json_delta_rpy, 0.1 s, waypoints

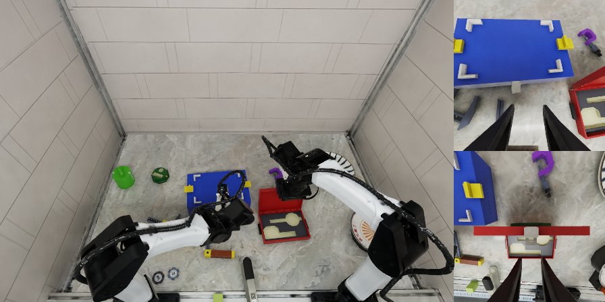R 301 -150 150, 17 2 -98, 10 -100 0, 28. L 266 62 89, 64 -7 -76, -1 -100 8, 44. Camera -122 66 886, 65 -1 -76, -1 -100 1

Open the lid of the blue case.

{"right": {"rotation": {"roll": 0.0, "pitch": 0.4, "yaw": 0.3}, "grip": 0.30}, "left": {"position": {"x": 6.0, "y": 14.3, "z": -1.7}, "rotation": {"roll": 4.0, "pitch": -4.1, "yaw": 4.6}, "grip": 0.50}}
